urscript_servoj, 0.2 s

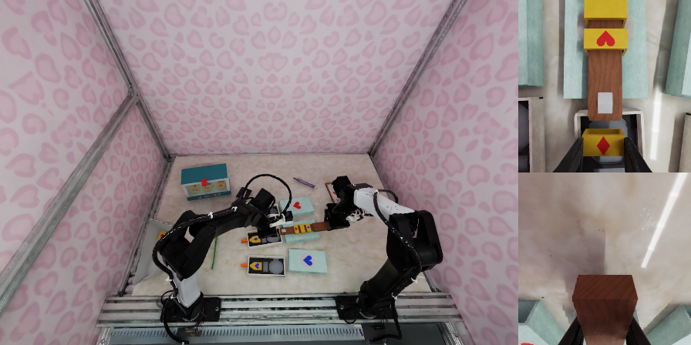R joints 8 98 65 -55 -12 92, 293 -227 50, -2 21 -98, -99 -11 0, 34. L joints -40 103 64 -28 20 39, 268 3 50, 5 -49 -87, -99 -12 1, 35. Camera -112 66 893, 64 0 -77, -1 -100 0
servoj([0.1424, 1.7162, 1.1270, -0.9641, -0.2088, 1.5973]) # right
rq_move(162) # right
servoj([-0.6995, 1.8032, 1.1243, -0.4971, 0.3518, 0.6832]) # left
rq_move(158) # left

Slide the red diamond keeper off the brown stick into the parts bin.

servoj([0.1381, 1.7150, 1.1273, -0.9656, -0.2069, 1.5900]) # right
rq_move(255) # right
servoj([-0.6724, 1.7454, 1.0841, -0.5189, 0.3568, 0.7136]) # left
rq_move(255) # left
